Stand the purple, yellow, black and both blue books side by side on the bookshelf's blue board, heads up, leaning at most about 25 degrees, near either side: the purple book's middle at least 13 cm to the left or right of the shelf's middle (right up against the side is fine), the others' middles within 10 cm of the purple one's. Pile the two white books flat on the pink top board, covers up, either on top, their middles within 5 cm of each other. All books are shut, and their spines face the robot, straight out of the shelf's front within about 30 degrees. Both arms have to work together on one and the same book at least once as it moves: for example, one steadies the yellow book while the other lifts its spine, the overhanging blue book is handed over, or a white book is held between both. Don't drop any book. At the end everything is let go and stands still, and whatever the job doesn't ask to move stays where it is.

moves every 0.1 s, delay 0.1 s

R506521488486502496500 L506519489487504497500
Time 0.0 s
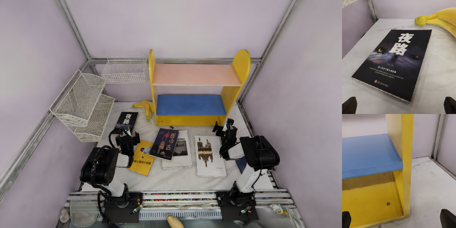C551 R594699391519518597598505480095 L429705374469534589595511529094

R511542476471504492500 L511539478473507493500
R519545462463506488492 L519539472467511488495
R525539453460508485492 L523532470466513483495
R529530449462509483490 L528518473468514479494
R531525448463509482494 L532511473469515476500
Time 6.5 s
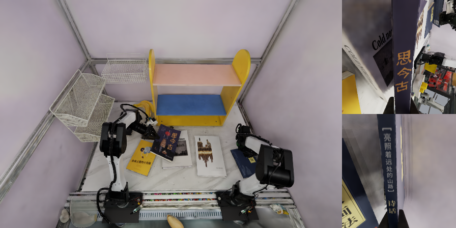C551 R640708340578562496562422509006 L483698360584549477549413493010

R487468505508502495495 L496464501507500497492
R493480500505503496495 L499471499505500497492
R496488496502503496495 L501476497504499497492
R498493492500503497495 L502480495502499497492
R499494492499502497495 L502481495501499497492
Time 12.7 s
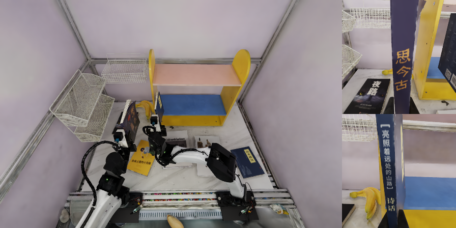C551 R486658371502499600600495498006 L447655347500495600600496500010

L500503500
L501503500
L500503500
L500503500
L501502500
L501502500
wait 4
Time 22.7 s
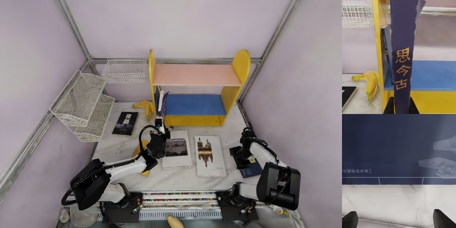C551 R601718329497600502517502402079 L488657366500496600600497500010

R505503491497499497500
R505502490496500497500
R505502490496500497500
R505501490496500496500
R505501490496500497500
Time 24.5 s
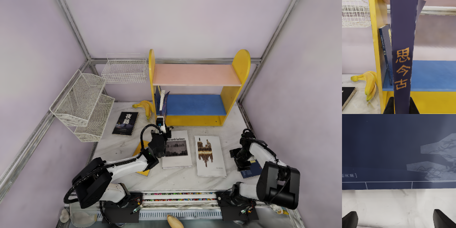C551 R602720326499600498518498402079 L490656367500496600600497500010

L504498506
L502499508
L501499509
L501500509
L500500508
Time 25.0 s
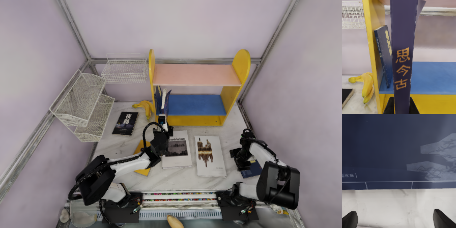C551 R602720326499600498518498402079 L492656369500496600600497500010

L499501509
L499500510
L499500511
L499499509
L499500506
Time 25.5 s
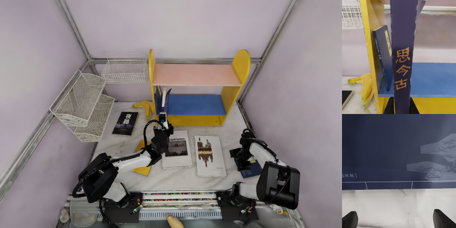C551 R602720326499600498518498402079 L492656373499497600600498501010

L499500504
L499500503
L499500503
L499499503
L499499502
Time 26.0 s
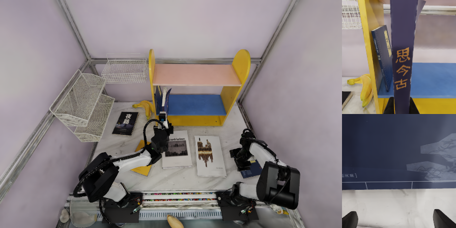C551 R602720326499600498518498402079 L492656373500497600600498500010

hold
hold
hold
R500503500
R500506500
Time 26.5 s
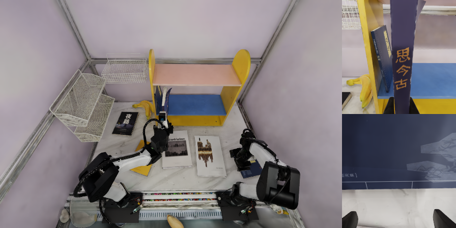C551 R602720326499600498518498402079 L492656374501497600600498499010

R500507500
R500508501
R500509502
R500508502
R500509501
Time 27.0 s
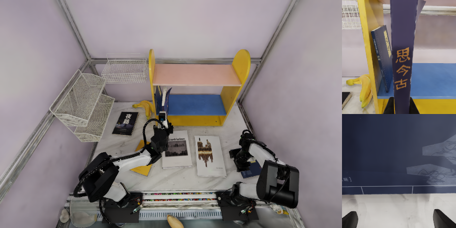C551 R602722326499600498518498402079 L492656374500497600600498499010

R500509502
R500509501
R500509502
R500509502
R500508502
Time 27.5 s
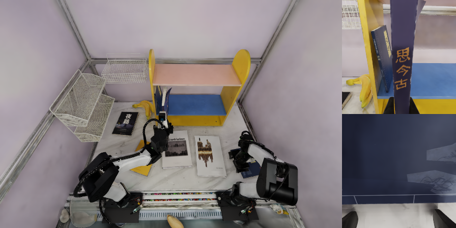C551 R602725326499600498518498402079 L492656374500497600600498499010

R500500500
R500500500
R500499500
R501498501
R500497501
R500497501
R501499502501500500500 L500500504
R501500504502499499500 L502500508500501500492
R504501505 L502500520
R506502505 L504503529
R513502507 L505507538499503500492
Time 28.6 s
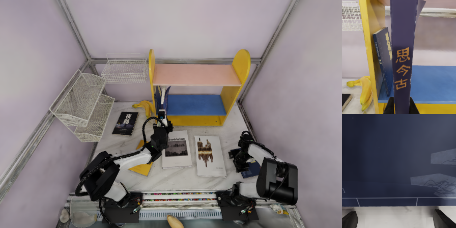C551 R602725326499600499518499402079 L491655378499496600600497501010

R519502509500500500500 L505509543499504500492
R529502511499503499500 L505508545499504499492
R535502512500505498500 L505506546499504499492
R540502513501507496500 L504505542500504498492
R542502512500508495500 L504505538500504498492
